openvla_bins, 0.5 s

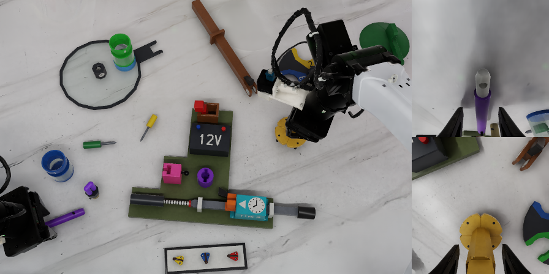R 176 -29 870, -24 29 93, 42 -83 37, 49. L -295 162 835, 27 25 93, -38 -86 34, 39. Camera 853, 1 -41 -91

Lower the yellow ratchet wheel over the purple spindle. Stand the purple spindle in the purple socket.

128 128 128 128 127 127 0 129 127 128 129 129 127 0
